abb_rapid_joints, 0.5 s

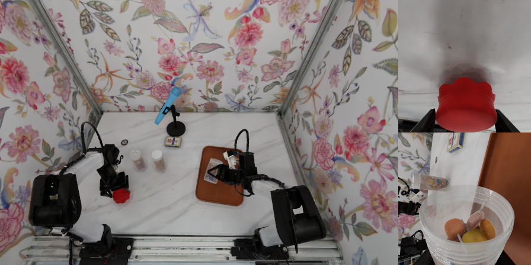R joints 11 83 30 7 -45 34, 289 -126 81, 35 79 -50, 12 -57 -82, 63. L joints 2 91 55 -65 5 -19, 211 299 49, -18 -8 -98, 36 -93 1, 69. Camera -130 -66 898, 63 1 -78, 1 -100 -1
T_ROB_R: MoveAbsJ [10.6,83.3,29.8,7.4,-45.5,33.6], vmax, fine, tool0;
T_ROB_R: g_MoveTo 63.1;
T_ROB_L: MoveAbsJ [1.7,91.4,54.5,-64.6,4.6,-18.7], vmax, fine, tool0;
T_ROB_L: g_MoveTo 69.3;

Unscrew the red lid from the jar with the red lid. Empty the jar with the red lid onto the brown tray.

T_ROB_R: MoveAbsJ [10.4,90.0,32.7,12.3,-51.6,56.0], vmax, fine, tool0;
T_ROB_R: g_MoveTo 52.1;
T_ROB_L: MoveAbsJ [2.1,93.2,53.1,-59.8,3.4,-17.5], vmax, fine, tool0;
T_ROB_L: g_MoveTo 81.8;
